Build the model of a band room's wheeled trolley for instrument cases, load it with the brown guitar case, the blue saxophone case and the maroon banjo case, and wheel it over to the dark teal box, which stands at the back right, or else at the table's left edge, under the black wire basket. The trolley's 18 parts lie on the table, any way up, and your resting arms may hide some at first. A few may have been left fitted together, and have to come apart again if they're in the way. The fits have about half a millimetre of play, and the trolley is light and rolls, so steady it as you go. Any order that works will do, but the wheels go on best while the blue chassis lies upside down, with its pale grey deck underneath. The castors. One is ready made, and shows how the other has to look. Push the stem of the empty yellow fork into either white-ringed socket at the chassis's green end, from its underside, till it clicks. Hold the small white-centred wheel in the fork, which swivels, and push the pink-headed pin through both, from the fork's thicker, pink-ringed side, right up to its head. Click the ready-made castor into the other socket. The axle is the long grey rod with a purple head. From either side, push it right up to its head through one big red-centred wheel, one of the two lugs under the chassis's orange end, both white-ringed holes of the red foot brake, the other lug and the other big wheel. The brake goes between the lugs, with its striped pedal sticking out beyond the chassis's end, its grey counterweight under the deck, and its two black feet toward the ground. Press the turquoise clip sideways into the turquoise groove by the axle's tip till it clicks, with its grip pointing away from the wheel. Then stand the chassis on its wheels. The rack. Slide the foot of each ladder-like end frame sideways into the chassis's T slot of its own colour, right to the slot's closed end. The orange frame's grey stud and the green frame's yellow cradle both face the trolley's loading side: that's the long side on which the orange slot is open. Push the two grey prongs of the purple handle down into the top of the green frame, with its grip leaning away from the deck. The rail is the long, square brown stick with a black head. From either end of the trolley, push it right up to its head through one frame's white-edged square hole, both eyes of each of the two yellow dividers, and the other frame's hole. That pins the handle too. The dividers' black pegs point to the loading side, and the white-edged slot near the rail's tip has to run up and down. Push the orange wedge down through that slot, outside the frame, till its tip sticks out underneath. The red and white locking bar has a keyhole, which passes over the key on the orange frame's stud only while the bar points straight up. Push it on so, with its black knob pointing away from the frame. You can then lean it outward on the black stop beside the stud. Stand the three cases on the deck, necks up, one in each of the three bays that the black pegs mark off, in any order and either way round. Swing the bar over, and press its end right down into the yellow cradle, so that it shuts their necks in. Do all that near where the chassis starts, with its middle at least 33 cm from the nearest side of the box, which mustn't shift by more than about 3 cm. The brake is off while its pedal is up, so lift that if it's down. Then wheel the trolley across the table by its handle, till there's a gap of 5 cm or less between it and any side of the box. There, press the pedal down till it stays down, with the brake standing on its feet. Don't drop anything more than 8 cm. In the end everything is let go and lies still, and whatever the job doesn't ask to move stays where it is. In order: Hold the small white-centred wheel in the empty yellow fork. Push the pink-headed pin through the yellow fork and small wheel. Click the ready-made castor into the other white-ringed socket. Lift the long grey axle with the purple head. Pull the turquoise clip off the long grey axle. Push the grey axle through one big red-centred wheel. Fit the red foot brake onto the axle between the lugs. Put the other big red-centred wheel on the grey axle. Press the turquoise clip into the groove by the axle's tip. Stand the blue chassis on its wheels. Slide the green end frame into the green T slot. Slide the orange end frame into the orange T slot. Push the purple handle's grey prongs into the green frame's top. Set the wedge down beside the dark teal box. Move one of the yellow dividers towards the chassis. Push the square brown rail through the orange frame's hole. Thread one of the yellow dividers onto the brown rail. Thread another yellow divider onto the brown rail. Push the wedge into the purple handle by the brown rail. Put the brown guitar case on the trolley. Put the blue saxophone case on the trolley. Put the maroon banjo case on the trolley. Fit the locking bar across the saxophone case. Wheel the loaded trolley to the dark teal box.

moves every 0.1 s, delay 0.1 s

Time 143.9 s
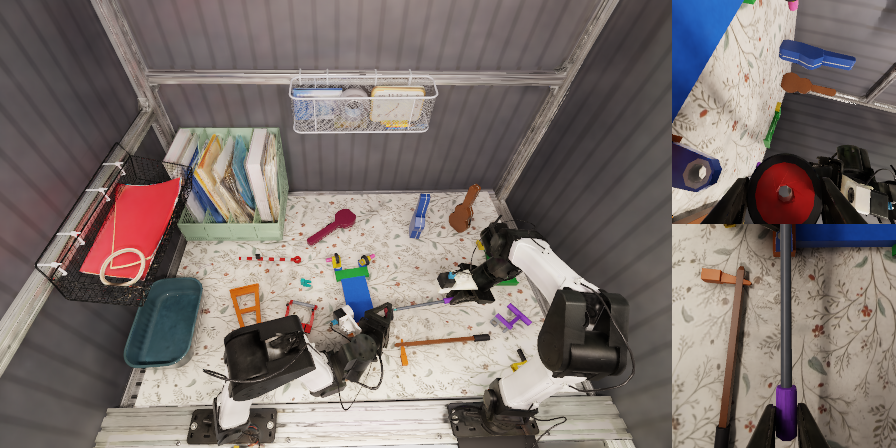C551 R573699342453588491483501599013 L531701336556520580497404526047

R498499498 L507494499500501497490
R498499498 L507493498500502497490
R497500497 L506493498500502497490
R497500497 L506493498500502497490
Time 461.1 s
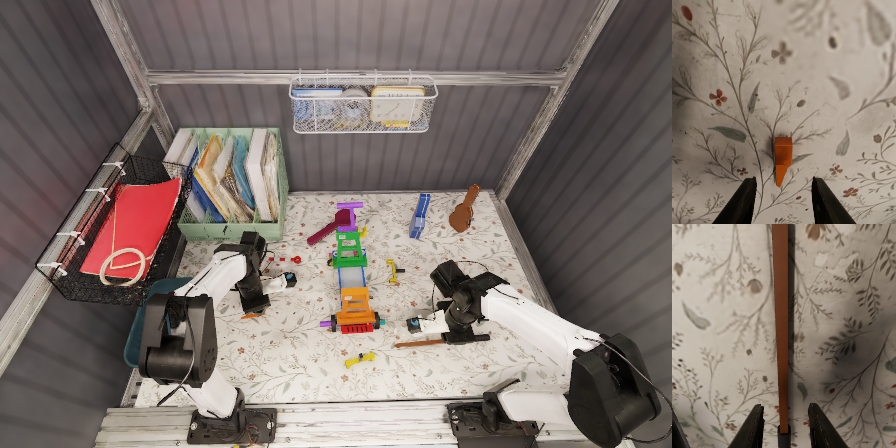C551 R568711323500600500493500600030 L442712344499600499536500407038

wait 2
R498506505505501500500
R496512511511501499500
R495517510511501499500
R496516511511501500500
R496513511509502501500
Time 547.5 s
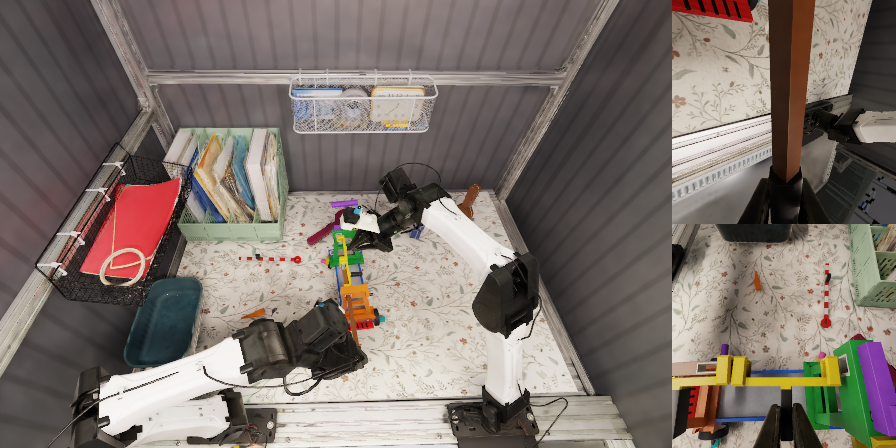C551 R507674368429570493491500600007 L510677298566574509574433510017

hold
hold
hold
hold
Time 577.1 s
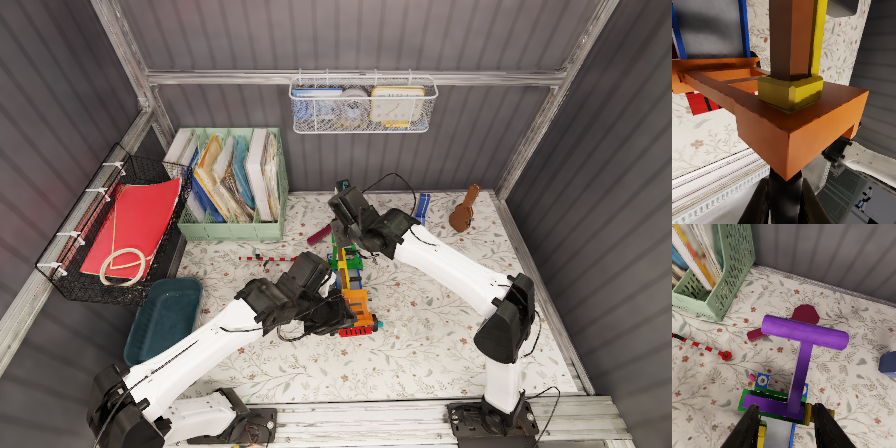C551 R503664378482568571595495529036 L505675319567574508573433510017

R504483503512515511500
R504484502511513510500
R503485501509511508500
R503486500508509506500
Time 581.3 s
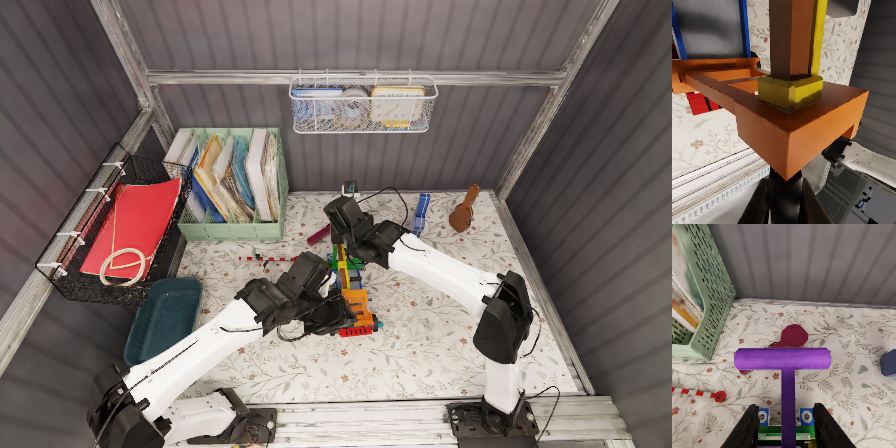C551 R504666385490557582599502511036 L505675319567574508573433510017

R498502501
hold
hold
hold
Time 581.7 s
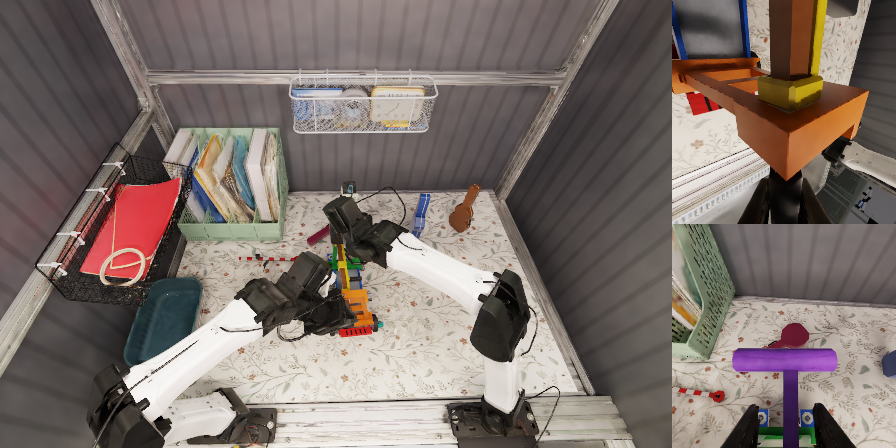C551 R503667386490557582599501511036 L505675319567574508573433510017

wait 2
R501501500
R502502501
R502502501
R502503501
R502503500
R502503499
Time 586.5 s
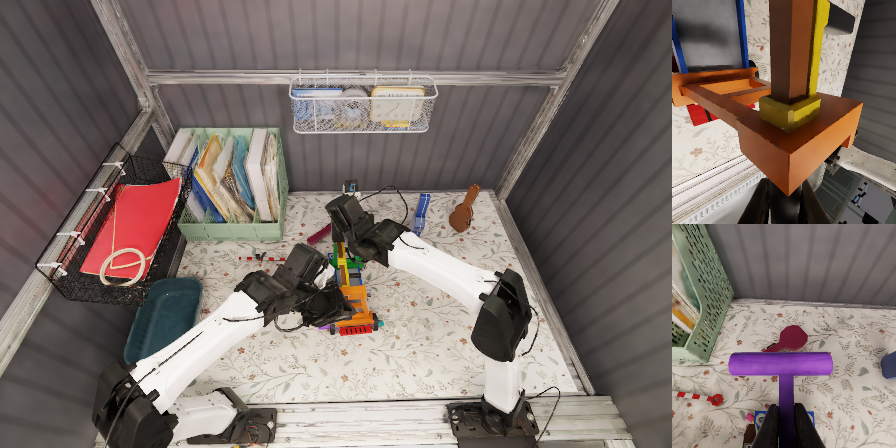C551 R504667387490557582599502510009 L505675323569572507571430509017

L499501514503496501490
L499501514503496501490
L500501513503497500490
L500500511502497500490
L500500508502497500490
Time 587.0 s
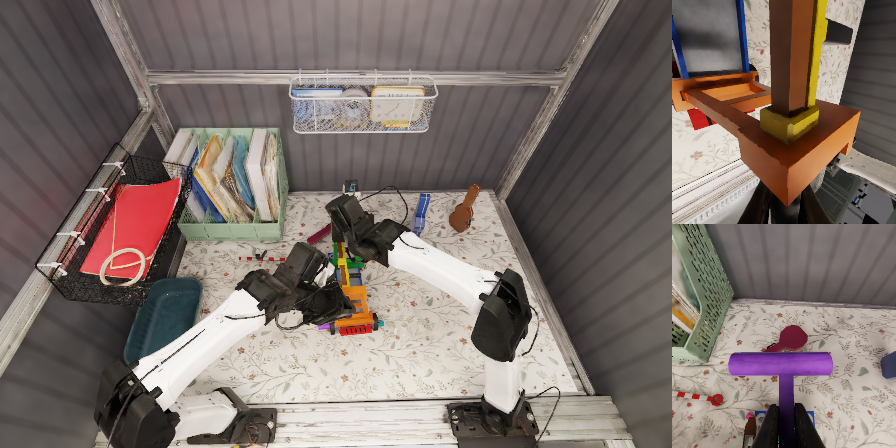C551 R504667387490557582599502510009 L505676325569572508571430509017

L499499506
L499499505
L499499504
L499499504
L499499504
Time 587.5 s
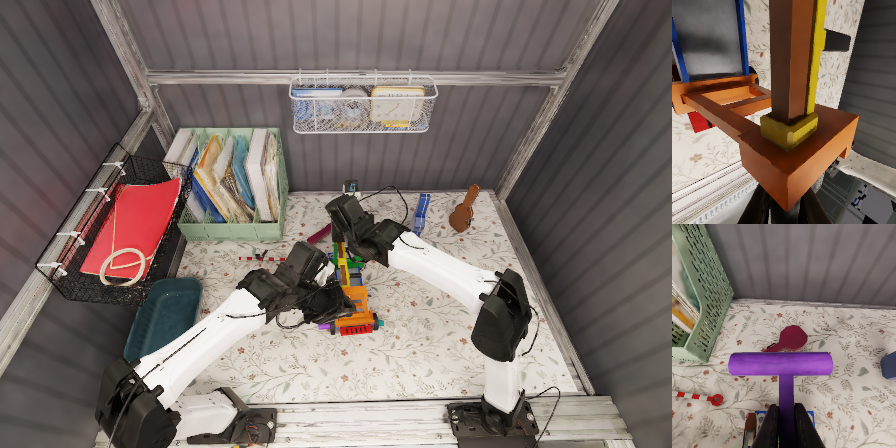C551 R504667387490557582599502510009 L505675325570571508571430510017

L499499504
L499500503
L499500503
L499500503
L499500502
hold
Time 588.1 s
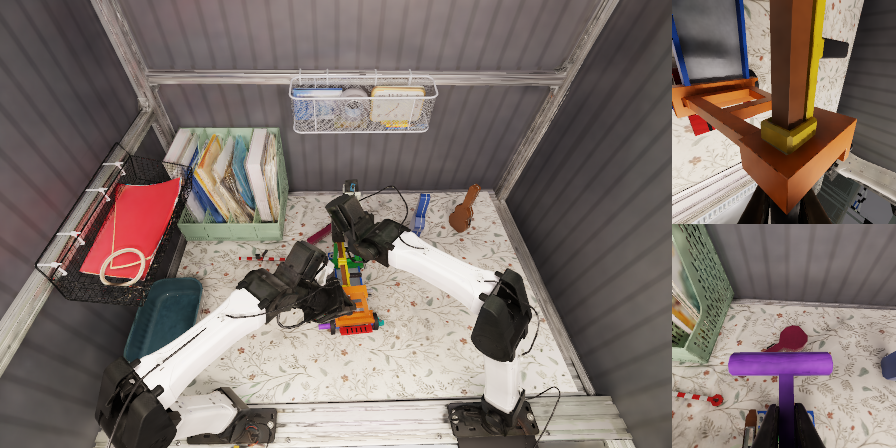C551 R504667387490556582599502510009 L505675326569571510571430510017

hold
hold
hold
R499501499500500500524 L499500499500500501523
R499501499500500500524 L499500500500500501523
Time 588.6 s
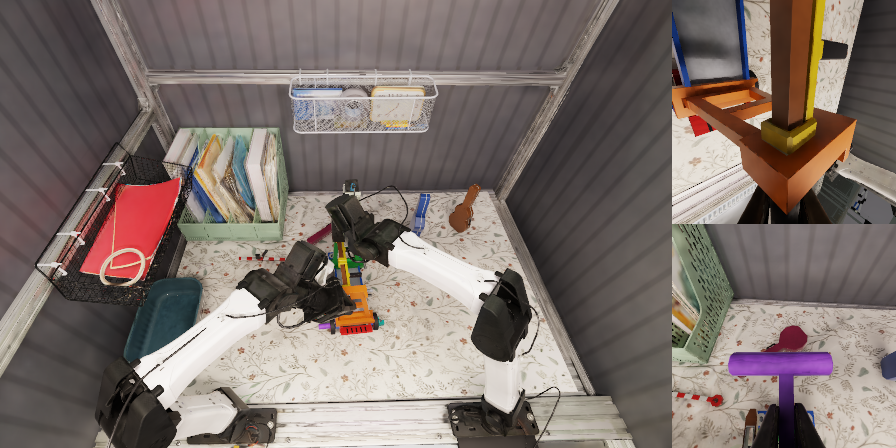C551 R505667387490557581599501511014 L505675327569572512571430510020

R499499500500500500518 L500501497499501500519
R496494502 L500510482492505501500
R496495502 L501512481491506501500
R496494502 L501512482491505501500
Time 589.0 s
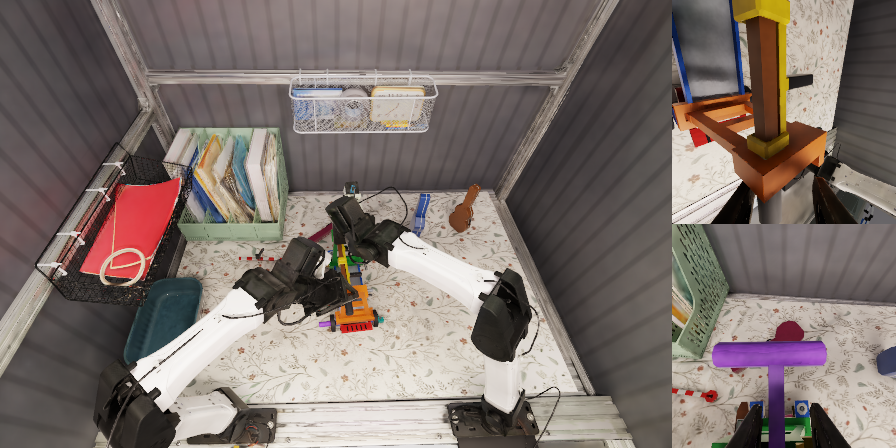C551 R506668386492558581599500510032 L504672331569570520570429507039

R496495502 L500512482491505501500
R496495502 L500512484492505502500
R497495502502500502500 L499511487493504502500
R498495503502501502500 L498511490494502502500
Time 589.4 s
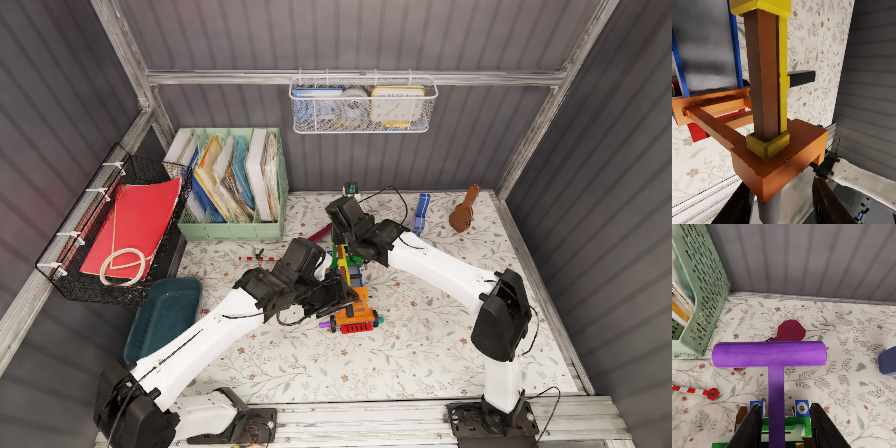C551 R505668386491559580599500511032 L505673329570570516570429508039

R501490497501501501500 L491508488494503504500
R504485491501502500500 L483504485494504505500
R504472485502501501500 L474495486498505506500
R503458482504501503500 L468485488502506506500
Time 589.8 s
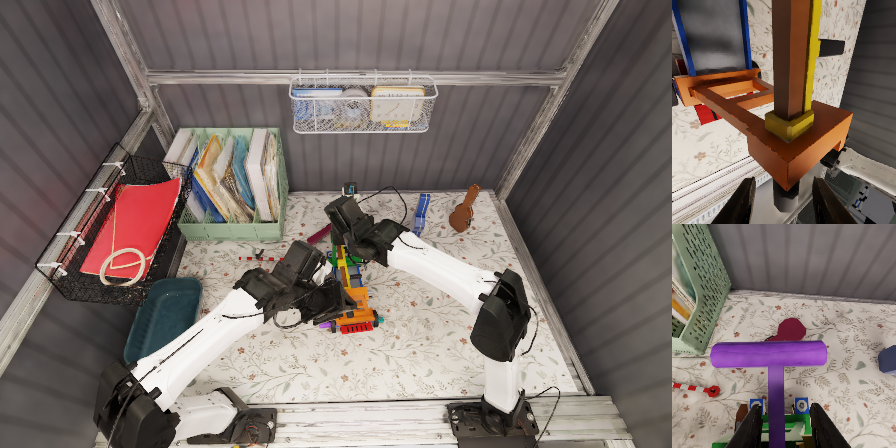C551 R504668384491560579599499512032 L501676324567574506573432510039

R505459486505501504500 L463480487506510507500
R508461492506502505500 L461480484509515509500
R511464498507504505500 L458488478509519511500
R511466502507504506500 L457494472508522513500
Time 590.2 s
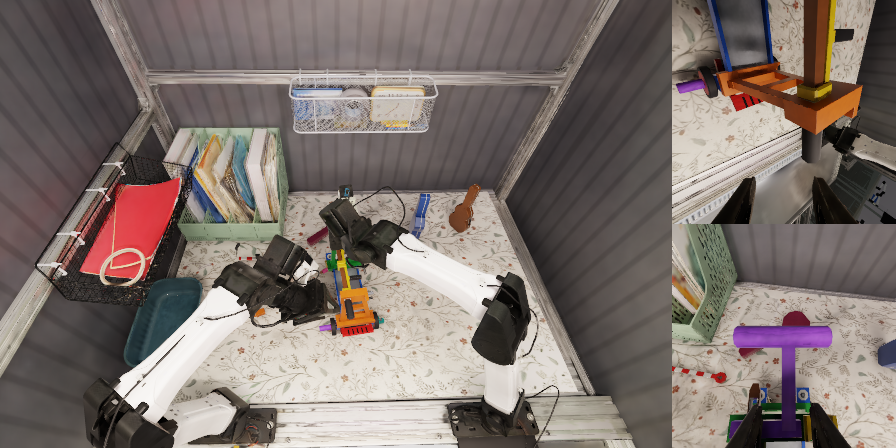C551 R503666380490562578599497514032 L490671321563578504578437499039

R510467502507504506500 L468496476506518510500
R509466503507504506500 L470496480507518510500
R509468503507504506500 L469496485509519510500
R507476504506503504500 L466500497512519513500
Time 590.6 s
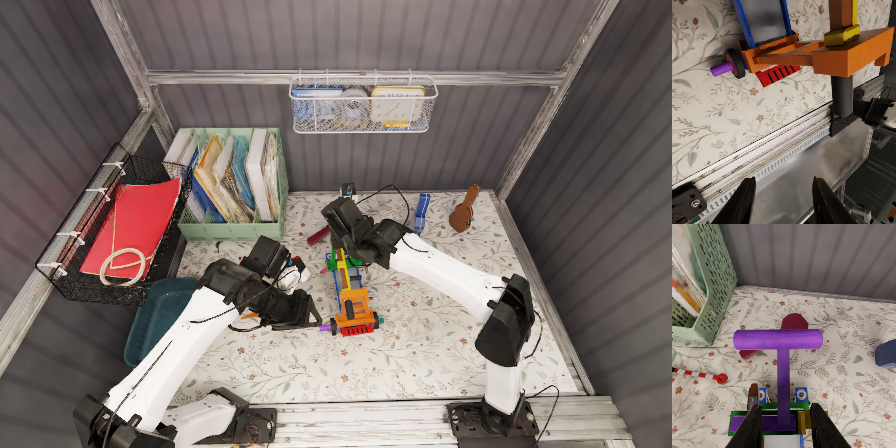C551 R504661380490559580599500513032 L482671315556583496581444482039

R504488503503502502500 L466505506514520515500
R500498503 L470514518513520518500
R498504502 L473522527512519520500
R498505502 L479518524509514516500
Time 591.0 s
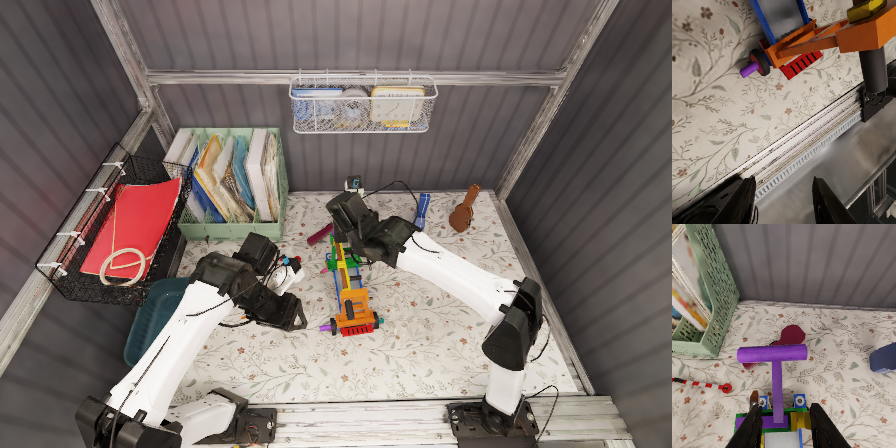C551 R505657380490556582599502511032 L474675318544589495582457462039

R498506502 L479519526510514516500
R498506501 L477520530511515517500
R498505501 L481517526509512514500
R498506501 L478520529508513516500
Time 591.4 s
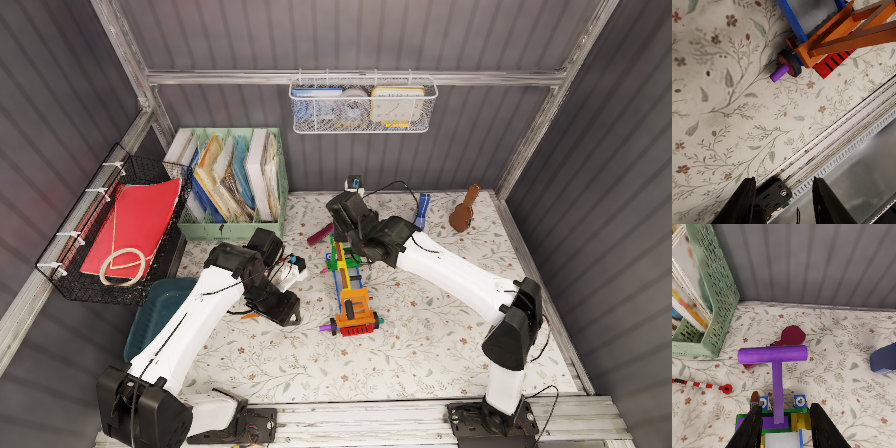C551 R505657380489556582599502511032 L470681323533594495581469450039

R498506501 L476522530508515517500
R498505501 L479517524506512514500
R498504501 L477519526505514516500
L474520526505516517500
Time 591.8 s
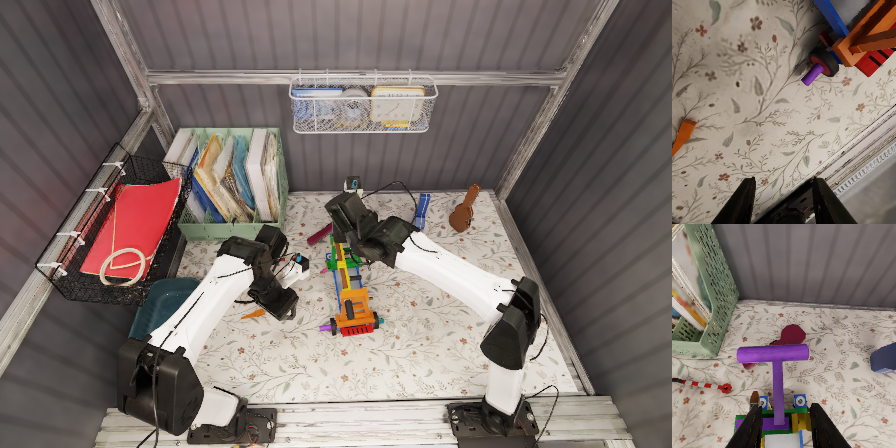C551 R505658380490557582599502511032 L466688329521598495576480438039

L471525529504519519500
L468527531503520520500
L467527529502522520500
L467525528502522520500
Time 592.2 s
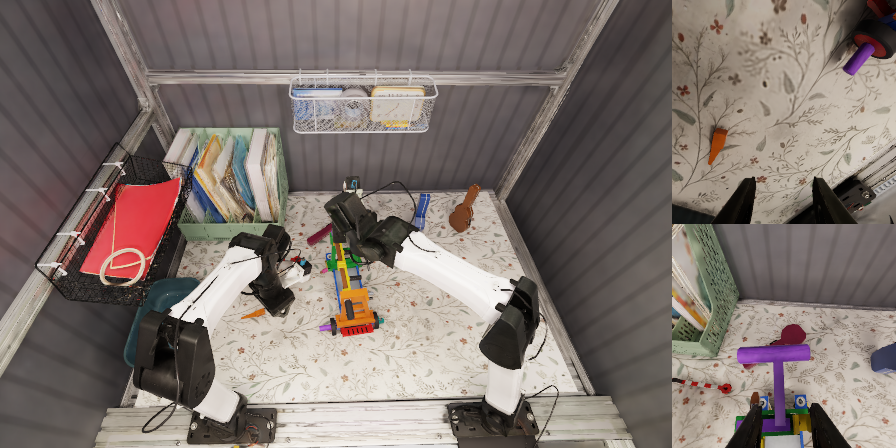C551 R505658380490557582599502511032 L458699336503600492564491424039

L474515522502516515500
L476512519502515514500
L477510517501513513500
L477512516499513513500
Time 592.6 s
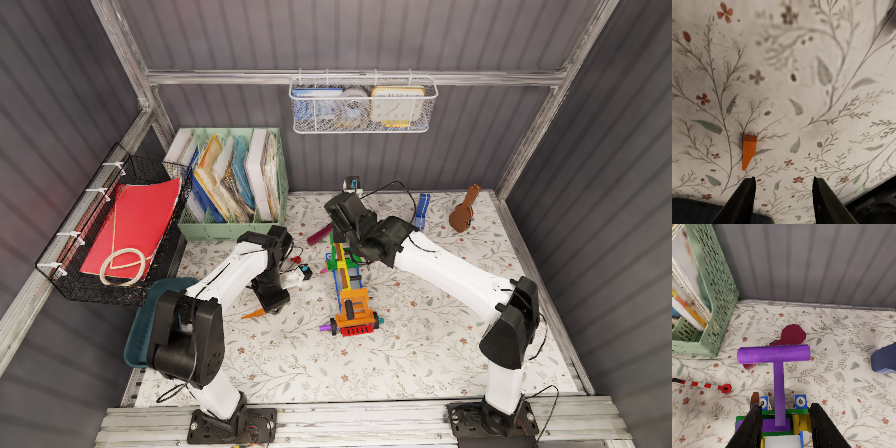C551 R505658380490557582599502511032 L453705341491599492551498414039

L479510513499510511500
L482508511499508510500
L484505509499506508500
L486506507498505508500
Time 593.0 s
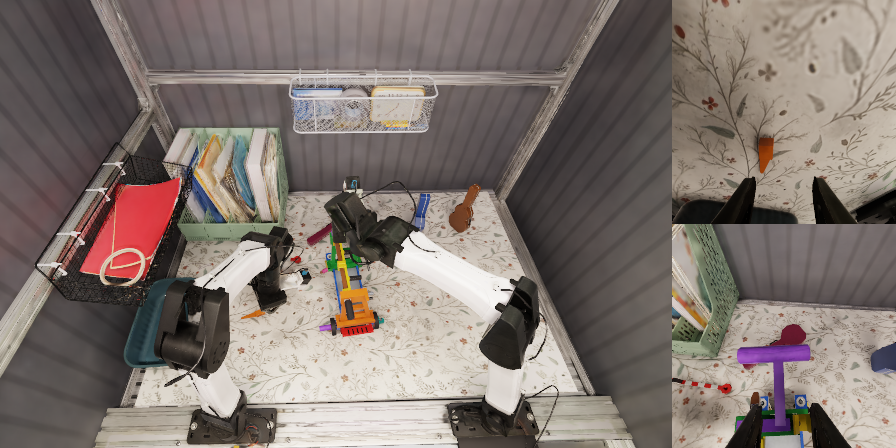C551 R505658380490557582599502511032 L450708343485598491543499410039

L486506506498504508500
L487506506498503507500
L487505506498503507500
L487505505498502507500
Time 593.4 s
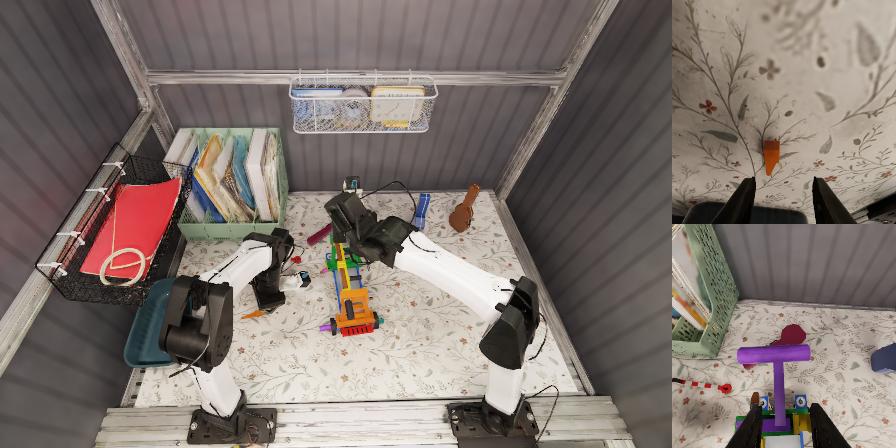C551 R505658380490557582599502511032 L448711344481598490539498408039

L489502505499502506500
L490500504499501505500
L491498504500500505500
L491498503500500504500
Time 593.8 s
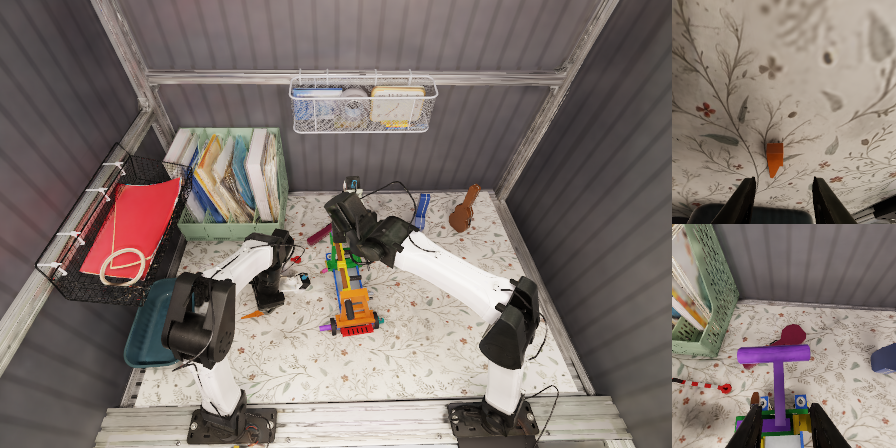C551 R505658380490557582599502511032 L447712344479597489537498407039

L492498503500499504500
L492498503500499504500
L493498503500499504500
L495498501
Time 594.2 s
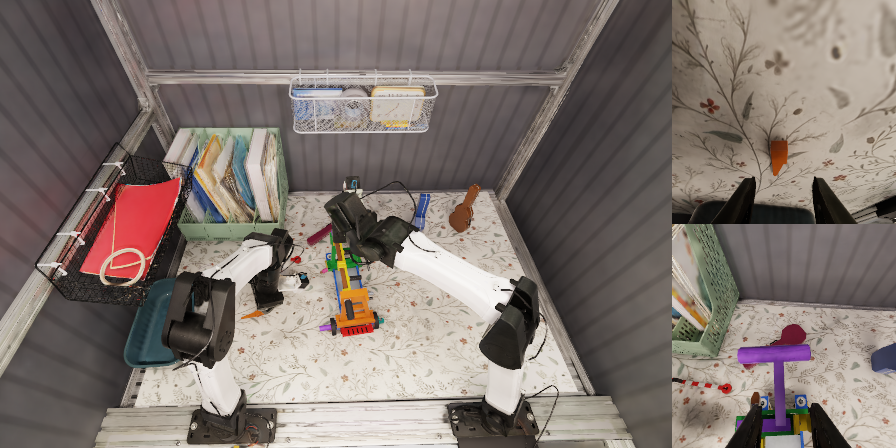C551 R505658380490557582599502511032 L446712345477597490537499407039

L497499499
L499499497
L500499497
L500500498
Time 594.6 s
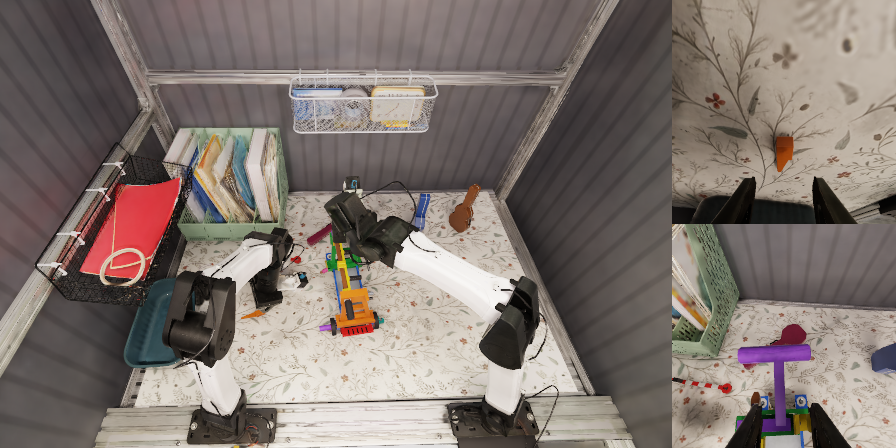C551 R505658380490557582599502511032 L445712345475596490537500407039

hold
hold
hold
L499507503
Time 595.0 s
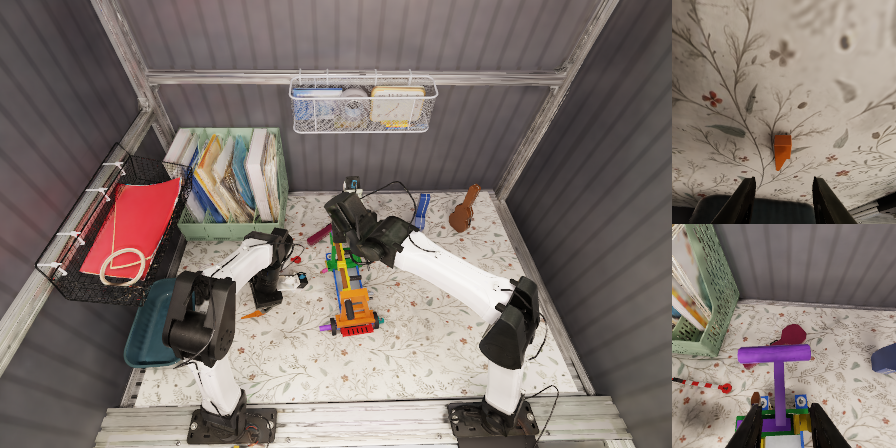C551 R505658380490557582599502511032 L445712345475596489537499407039

L498513506502500499500
L496519505
L495521504
L495521500500501500500
